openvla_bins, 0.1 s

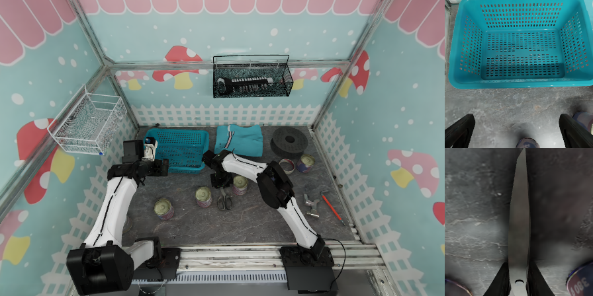R -4 197 948, -1 62 78, 98 -13 12, 16. L -280 73 794, 4 0 100, 100 7 -4, 93. Camera 881, 1 -62 -79

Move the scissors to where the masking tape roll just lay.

129 116 111 128 128 128 0 128 128 128 128 128 128 255
